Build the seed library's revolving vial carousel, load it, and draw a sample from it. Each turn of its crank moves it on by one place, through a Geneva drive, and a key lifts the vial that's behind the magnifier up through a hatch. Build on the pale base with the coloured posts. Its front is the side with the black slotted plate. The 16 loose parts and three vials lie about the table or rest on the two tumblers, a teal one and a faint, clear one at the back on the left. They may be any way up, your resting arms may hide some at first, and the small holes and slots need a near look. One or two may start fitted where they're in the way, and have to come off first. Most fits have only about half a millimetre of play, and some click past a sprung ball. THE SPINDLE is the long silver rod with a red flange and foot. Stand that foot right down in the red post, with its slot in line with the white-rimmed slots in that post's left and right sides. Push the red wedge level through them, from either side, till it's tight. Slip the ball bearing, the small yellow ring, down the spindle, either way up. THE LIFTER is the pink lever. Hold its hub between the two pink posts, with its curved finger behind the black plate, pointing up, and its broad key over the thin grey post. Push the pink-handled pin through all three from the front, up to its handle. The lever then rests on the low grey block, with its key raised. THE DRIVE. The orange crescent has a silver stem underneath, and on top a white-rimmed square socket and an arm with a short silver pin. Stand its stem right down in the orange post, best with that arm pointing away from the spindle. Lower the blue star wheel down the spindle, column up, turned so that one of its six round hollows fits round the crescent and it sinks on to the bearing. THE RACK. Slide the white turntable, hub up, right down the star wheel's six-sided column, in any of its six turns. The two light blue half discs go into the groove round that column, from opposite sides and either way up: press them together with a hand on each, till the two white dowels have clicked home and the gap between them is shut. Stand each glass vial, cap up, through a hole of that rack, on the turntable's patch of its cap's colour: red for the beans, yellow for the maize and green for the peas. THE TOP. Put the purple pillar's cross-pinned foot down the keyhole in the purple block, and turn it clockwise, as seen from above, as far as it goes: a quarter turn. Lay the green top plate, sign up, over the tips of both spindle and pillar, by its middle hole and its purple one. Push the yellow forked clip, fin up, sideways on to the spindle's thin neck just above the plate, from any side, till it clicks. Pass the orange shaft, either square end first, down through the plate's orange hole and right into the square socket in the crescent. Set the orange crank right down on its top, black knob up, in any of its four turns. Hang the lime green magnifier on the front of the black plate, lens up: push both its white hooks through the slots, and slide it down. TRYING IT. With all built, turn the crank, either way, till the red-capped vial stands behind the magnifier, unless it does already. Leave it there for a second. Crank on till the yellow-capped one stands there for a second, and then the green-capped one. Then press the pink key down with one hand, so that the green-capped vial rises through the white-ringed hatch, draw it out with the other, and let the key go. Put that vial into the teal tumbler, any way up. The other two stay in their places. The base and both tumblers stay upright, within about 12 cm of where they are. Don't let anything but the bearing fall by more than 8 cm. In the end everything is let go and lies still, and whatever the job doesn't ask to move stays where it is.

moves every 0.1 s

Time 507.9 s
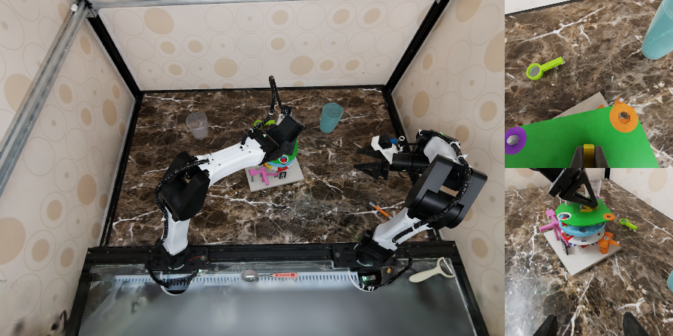C562 R579688358413537533535500593056 L523695383521571568596500471008

L498503490498502502493
L498503492
L498503493498501501493
L499503493497501501493
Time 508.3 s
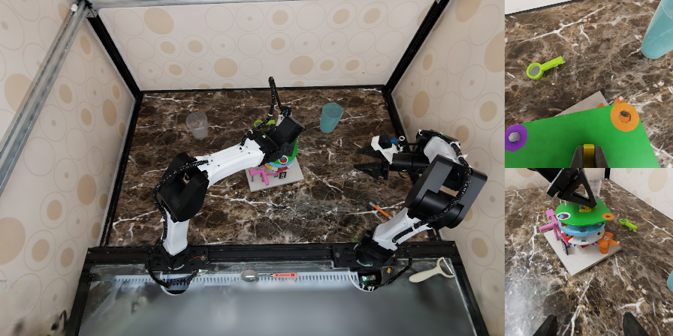C562 R579688358413537533535500593056 L523695383521570568596500471008

L499503494497501502493
L499503494497501502493
L499503494497501502493
L499503494497501502493
L499503494497501502493
L499503495497501501493
